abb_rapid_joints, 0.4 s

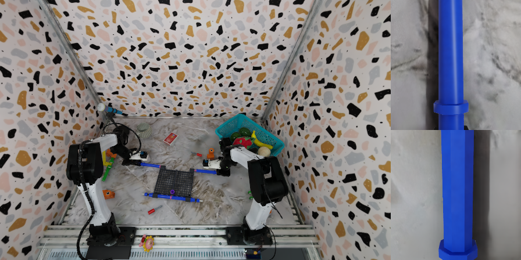R joints 13 103 60 -42 -13 -69, 303 -196 25, 3 23 -97, 99 -12 1, 16. L joints 5 121 81 -57 26 103, 361 261 19, -6 -46 -89, -99 12 1, 16. Camera -114 -55 889, 64 -1 -76, 0 -100 1
T_ROB_R: MoveAbsJ [13.1,103.0,60.2,-42.4,-12.6,-69.4], vmax, fine, tool0;
T_ROB_R: g_MoveTo 15.7;
T_ROB_L: MoveAbsJ [5.2,121.3,81.1,-57.0,26.4,103.5], vmax, fine, tool0;
T_ROB_L: g_MoveTo 15.6;

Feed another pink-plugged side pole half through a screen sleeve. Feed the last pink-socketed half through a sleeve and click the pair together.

T_ROB_R: MoveAbsJ [13.4,103.5,60.2,-42.0,-12.2,-69.0], vmax, fine, tool0;
T_ROB_R: g_MoveTo 0.0;
T_ROB_L: MoveAbsJ [5.1,121.1,80.6,-56.6,26.8,103.4], vmax, fine, tool0;
T_ROB_L: g_MoveTo 0.0;
